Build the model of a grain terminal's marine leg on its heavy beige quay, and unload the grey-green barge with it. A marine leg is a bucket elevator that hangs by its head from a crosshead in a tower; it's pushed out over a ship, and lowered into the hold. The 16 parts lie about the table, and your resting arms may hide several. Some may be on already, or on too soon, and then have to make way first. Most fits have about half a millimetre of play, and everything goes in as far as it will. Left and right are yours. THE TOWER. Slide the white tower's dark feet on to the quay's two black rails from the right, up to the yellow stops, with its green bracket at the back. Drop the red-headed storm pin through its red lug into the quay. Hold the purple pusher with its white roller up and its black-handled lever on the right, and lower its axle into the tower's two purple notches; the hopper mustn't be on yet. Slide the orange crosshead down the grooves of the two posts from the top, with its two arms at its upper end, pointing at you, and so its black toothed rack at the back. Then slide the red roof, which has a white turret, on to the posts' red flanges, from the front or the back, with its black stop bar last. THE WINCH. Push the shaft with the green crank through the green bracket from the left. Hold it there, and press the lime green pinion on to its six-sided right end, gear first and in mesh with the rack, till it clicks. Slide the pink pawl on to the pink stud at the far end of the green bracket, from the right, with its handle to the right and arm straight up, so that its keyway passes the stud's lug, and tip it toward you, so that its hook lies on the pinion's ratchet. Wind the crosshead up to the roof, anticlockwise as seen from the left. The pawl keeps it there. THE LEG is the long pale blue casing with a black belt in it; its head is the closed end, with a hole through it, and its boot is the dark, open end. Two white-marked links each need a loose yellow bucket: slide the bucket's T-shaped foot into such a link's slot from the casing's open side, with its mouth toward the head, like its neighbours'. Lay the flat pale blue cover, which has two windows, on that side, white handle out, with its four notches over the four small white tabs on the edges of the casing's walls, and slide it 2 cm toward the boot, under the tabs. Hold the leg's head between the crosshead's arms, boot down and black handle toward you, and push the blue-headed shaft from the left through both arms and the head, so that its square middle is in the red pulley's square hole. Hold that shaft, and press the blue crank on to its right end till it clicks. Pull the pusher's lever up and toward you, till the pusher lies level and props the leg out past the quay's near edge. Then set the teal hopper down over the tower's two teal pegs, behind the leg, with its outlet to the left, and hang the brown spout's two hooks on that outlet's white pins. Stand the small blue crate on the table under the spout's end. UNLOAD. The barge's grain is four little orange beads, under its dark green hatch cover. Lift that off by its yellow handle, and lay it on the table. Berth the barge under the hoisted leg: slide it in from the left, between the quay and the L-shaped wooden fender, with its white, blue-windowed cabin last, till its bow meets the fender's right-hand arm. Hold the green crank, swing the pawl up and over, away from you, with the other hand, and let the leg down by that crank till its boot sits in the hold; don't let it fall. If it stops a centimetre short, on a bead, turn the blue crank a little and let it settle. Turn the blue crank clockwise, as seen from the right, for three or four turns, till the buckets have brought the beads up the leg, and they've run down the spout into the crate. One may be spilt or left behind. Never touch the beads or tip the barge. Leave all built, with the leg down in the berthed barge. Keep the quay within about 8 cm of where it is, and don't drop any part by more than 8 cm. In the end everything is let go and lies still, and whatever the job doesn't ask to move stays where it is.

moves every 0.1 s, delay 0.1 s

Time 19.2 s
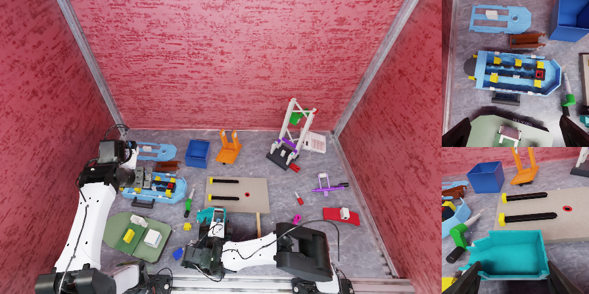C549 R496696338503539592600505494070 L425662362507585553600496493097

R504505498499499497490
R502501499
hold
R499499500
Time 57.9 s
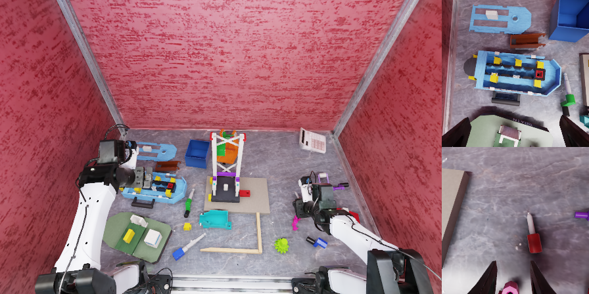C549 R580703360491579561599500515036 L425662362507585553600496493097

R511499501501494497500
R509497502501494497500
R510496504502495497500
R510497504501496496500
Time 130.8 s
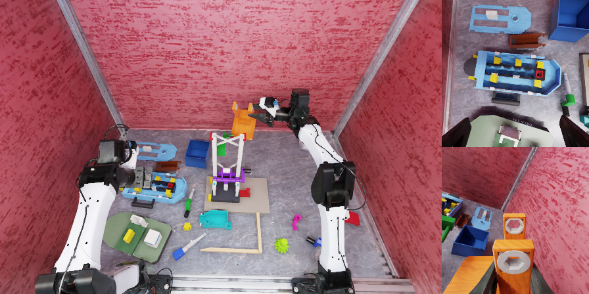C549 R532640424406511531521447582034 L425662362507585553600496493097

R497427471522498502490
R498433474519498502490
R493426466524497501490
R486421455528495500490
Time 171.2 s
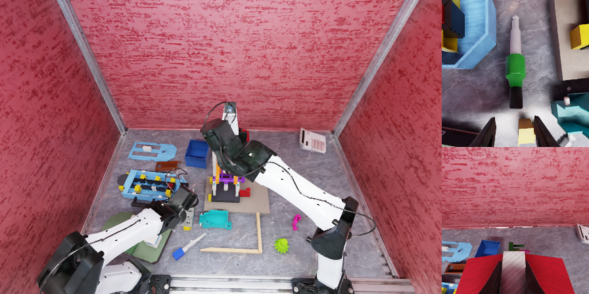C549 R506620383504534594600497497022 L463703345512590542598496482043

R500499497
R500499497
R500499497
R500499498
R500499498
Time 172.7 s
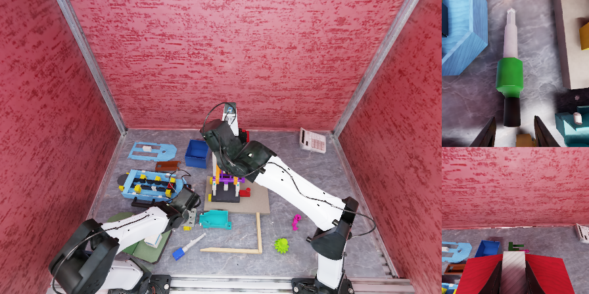C549 R506620383504534594600497496022 L465709348512590541598496481043

L498502505
L497504504
L497507503
L497510502
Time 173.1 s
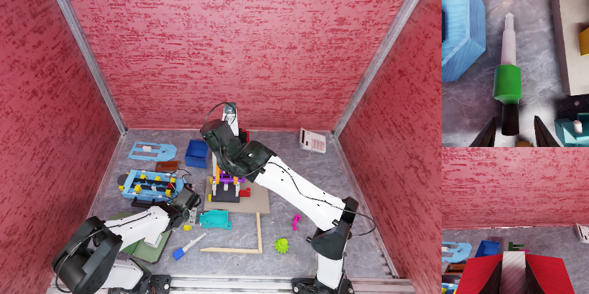C549 R506620383504534594600497496022 L465710349512590542598495481043

L497510502
L497506503
L498503503
L498501503
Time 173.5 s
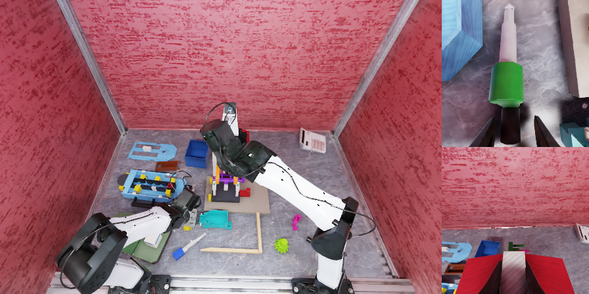C549 R506620383504534594600497496022 L465713349512590541598496481043

L497501502
L496502501500500501460
L496502501500500501460
L497502501500500501480
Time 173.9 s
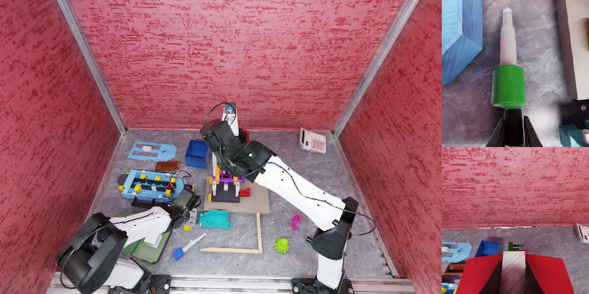C549 R506620383504534594600497496022 L465713349512590542598495481019

L498501500500500501484
L498501500499500501484
L498501499499499501484
L498501499
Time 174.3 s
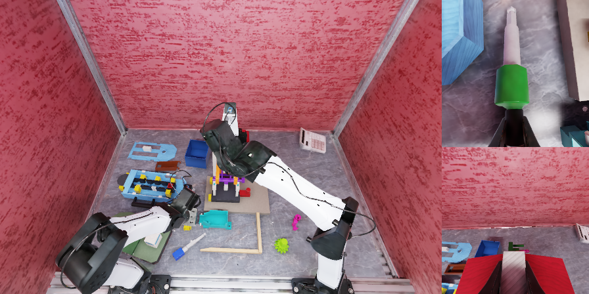C549 R506620383504534594600497496022 L465713350512590542598496481017

L498501499
L498501499
L498501499
L498501499
hold
L499501499
L499501499
R500500500500500500516 L494498500
R500500500500500500516 L489495501
R500500500500500500514 L487486503
R499502505 L488478504
R497502495 L494466506
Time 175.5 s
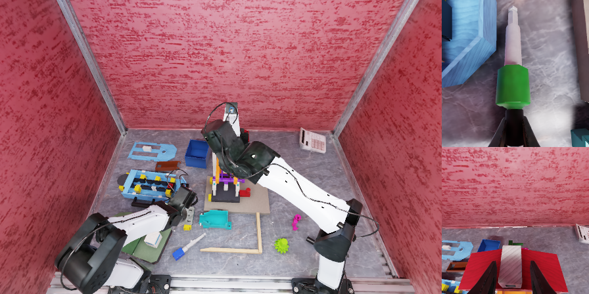C549 R506618381503534594600497497036 L461712350510591541599497484017

R495499482 L501458509502503498490
R501503471497500499500 L510450509503504497490
R507506465495500499500 L515447506503503498490
R520517469492500498500 L515453502502504498490
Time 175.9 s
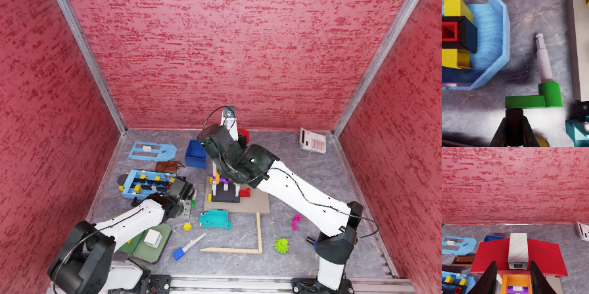C549 R504617374501535594600498500036 L460702353509591541599498484017

R527530475490500497500 L513459500502503499490
R527542479487499495500 L511464498502503500490
R514537487489498496500 L509471499503502499490
R511538487489497497500 L506472505507505500490
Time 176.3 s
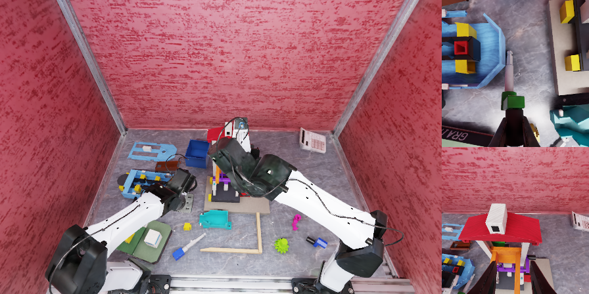C549 R513622365500543590600496501036 L462693354509591540598498481017

R512540485488496497500 L503474509511507501490
R517545481486496497500 L503471513514510502490
R512532486489497499500 L504472513513509500490
R513533486489497499500 L504472516515511501490
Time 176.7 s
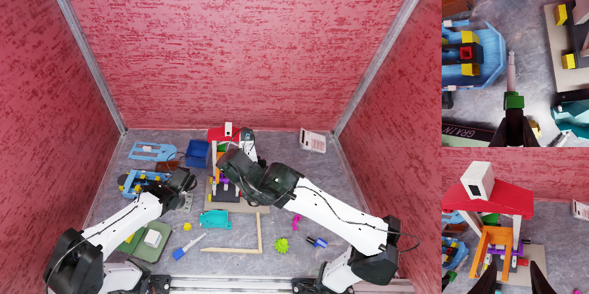C549 R517631360498552585600494506036 L462690354509591542597502476017

R514538485488496498500 L504473518516512501490
R519546481485496496500 L502471521519514502490
R513535487488497497500 L502475517516510501490
R514534486488497497509 L501476517516511502490
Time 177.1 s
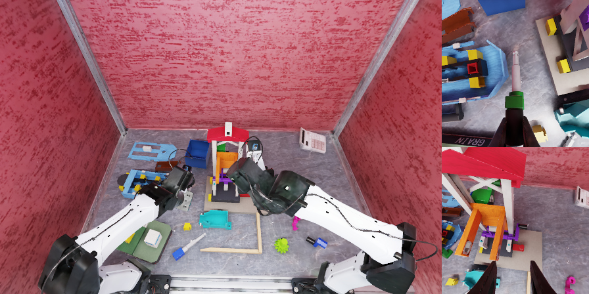C549 R523639354496560580599494510036 L462686357511587548594507466017

R516538484487497497509 L502476518516512502490
R521546480485496496505 L500474519518514502490
R515536485488497497500 L503475516516511501490
R514535484488496497500 L505473517517512501490
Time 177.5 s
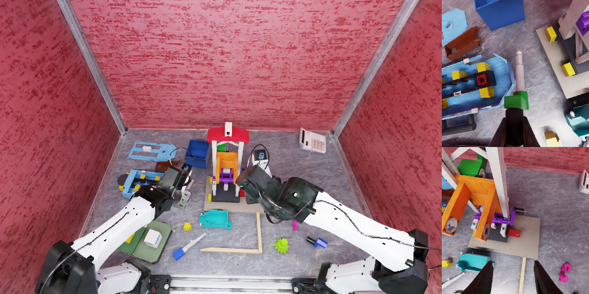C549 R528647349494569573599494514045 L460684360512583554590514458017

R515538483487496497500 L506472518517513501490
R521545479485495495500 L504472519519515501490
R515535484488496496500 L505473516516512500490
R514535483488495496500 L506471516517513500490
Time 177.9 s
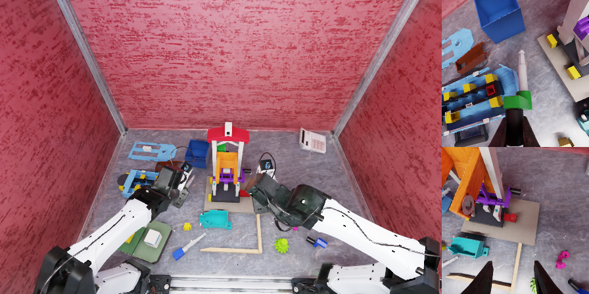C549 R533655344493575566598495517045 L459682363514580559585521451017

R515538482487494496500 L507470517518514500490
R521545478485494494500 L505468518520516500490
R515534484488495496500 L507470515517513499490
R514533482488494496500 L508469516518514500490
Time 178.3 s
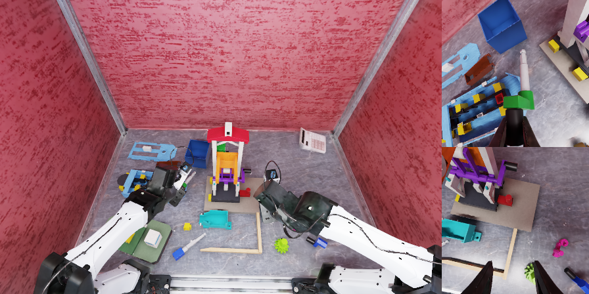C549 R539664338492582556598495521045 L458679366517575564578529445017

R517537480487494496500 L509467517519515500490
R522544476485493495500 L506466518520516501490
R516535482488494495500 L507468515518513500490
R515534481488494496500 L509466515519514500490
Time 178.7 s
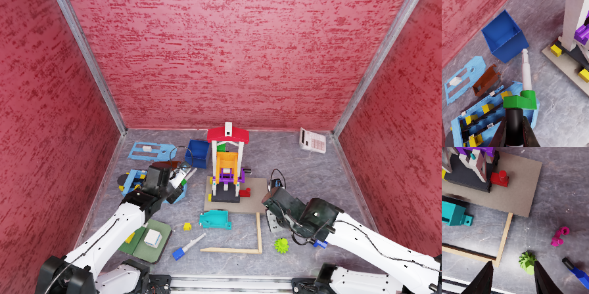C549 R545673333492588547597496525045 L457676369522570568571537439017

R516536479487493496500 L509466515520516500490
R522543475484493495500 L507464516521517501490
R516533481487494496500 L508466513519514500490
R515533479487494496500 L510464514520515501490
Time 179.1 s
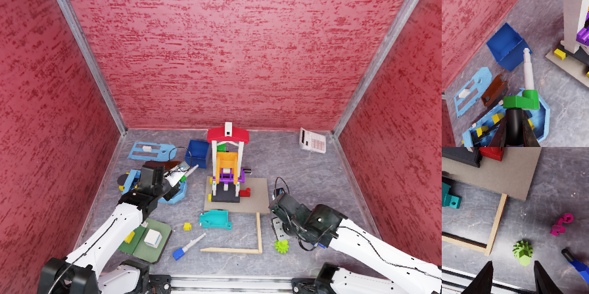C549 R550681328492592538596497529045 L456674372527565571563544436017

R517536477486493496500 L510465514520516501490
R523542473484493495500 L507464515521517502490
R517533479487494496500 L508468512518515501490
R509521485491494497500 L509468515520517502490
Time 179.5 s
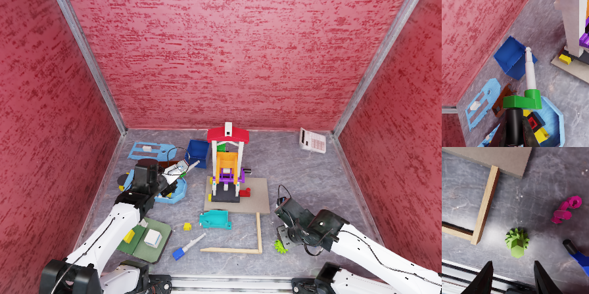C549 R556690323493596528595498532045 L455670375533559574555552435017

R503513491494495498500 L509466517522521504490
R503511493495497498500 L507463520525524505490
R503511493495498498500 L508460521528526506490
R503511493495498498500 L510455521530527507490
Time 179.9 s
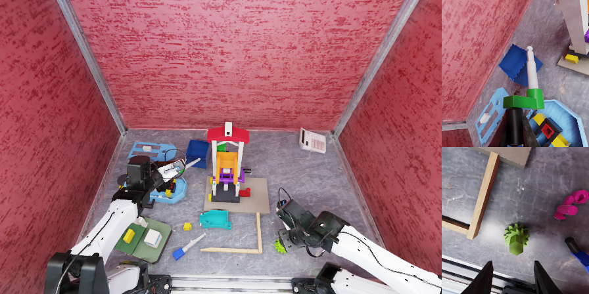C549 R556691321492596525594499535045 L453669380540554574543561433017

R504511494495498498500 L512450521532528507490
R503509495496498498500 L512446521533529507490
R502506497497499498500 L512444521534529507490
R500504498 L511446520533529508490
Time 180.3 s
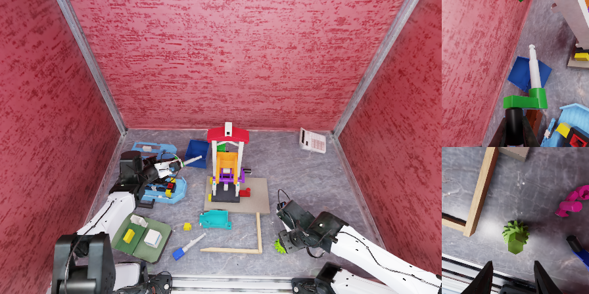C549 R557693320492597523593499536045 L453667385551546573528571436017

R500502499 L511448517533529509490
L510451515531528509490
L510454512530527508490
L510459508526523507490
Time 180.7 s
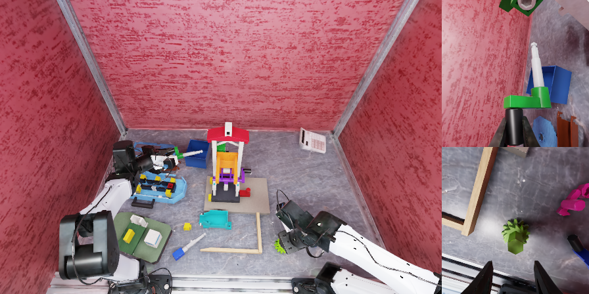C549 R557694320493598521593499536045 L452659393565534568508586449017

L510464504523520505490
L510468501519517504490
L510470500517514503490
L514472500515512503490
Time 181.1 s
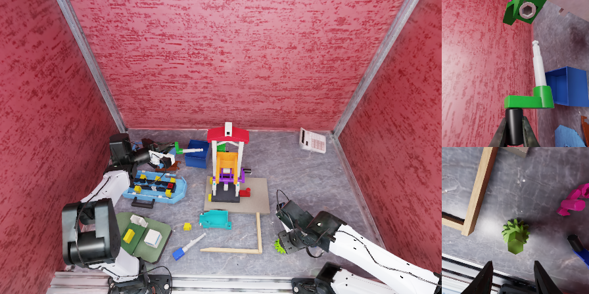C549 R557694320493598521593499536045 L453655396574528562497592461017

L517475498513510502490
L516477498511508501490
L517478498510507500490
L519479498509506500490
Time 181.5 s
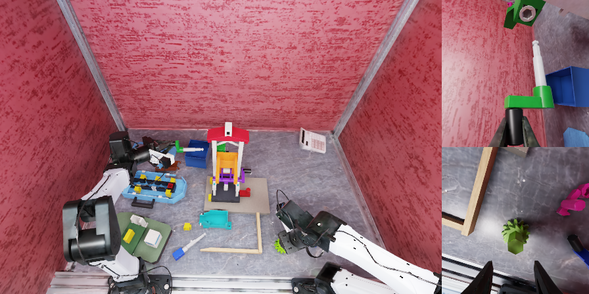C549 R557694320493598521593499536045 L454654396575527560494594466017

L520480497508506500490
L519481498507505500490
L518482498507504500490
L515482498507503499490
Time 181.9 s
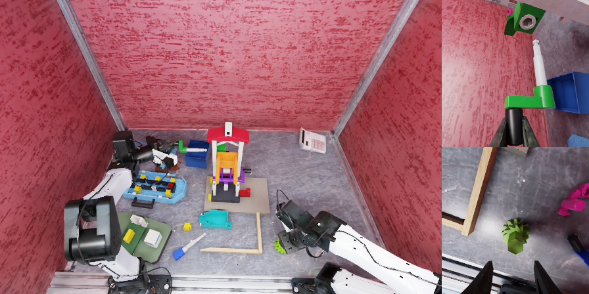C549 R557694320493598521593499536045 L457653396577526559493594467017

L512482498507503499490
L509483498506502499490
L508484497505503499490
L509485497505503499490
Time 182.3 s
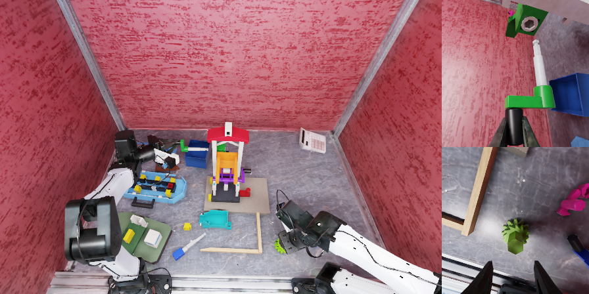C549 R557694320493598521593499536045 L459653396577526559492595469017

L509485496505503499490
L508485497505503499490
L505487497504502499490
L503489497503502499490
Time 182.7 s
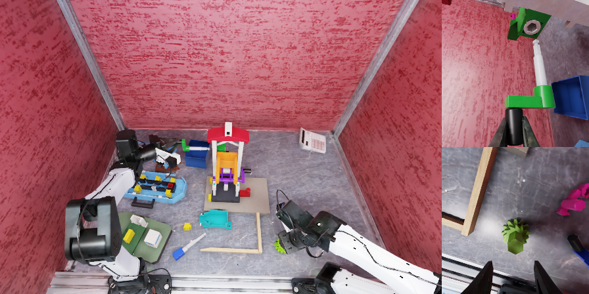C549 R557694320493598521593499536045 L460651396577524558492595471017

L502491497503501500490
L502493497
L501496498
hold
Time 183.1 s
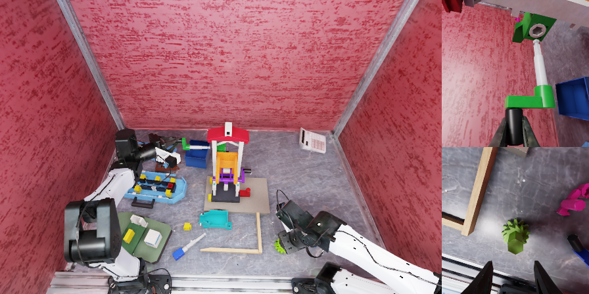C549 R557694320493598521593499536045 L461649396578522558493596473017

L500502500
L500502500
L500502500
L499502500
L499502500
L500502500
L500502500
L500502500
L500502500
L500502500
L500502500
L499502500
L500502500
L502502499
L504503499500501500490
L506503498
L506502498
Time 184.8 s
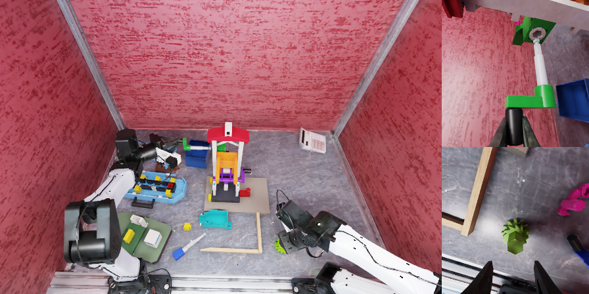C549 R557694320494598521593498536045 L462649395579522558492596473017

L504500499
L501498500
L499496501
L499496501
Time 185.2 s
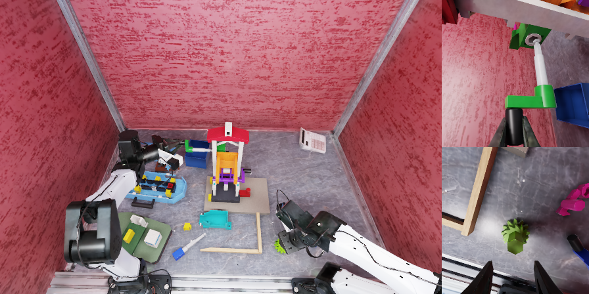C549 R557694320494598521593498536045 L464650394579523556492596472017

L499496501
L499496501
L499496501
L499497501
L499498501
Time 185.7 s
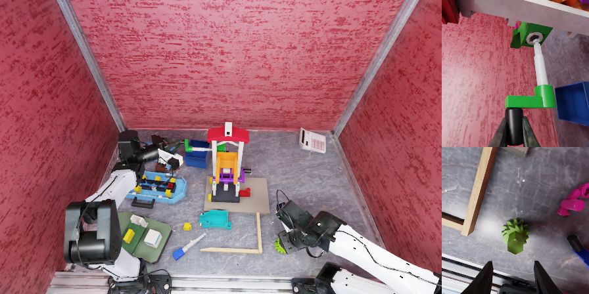C549 R557694320494598521593498536045 L463650394579522557492596474017

hold
hold
hold
L501500500
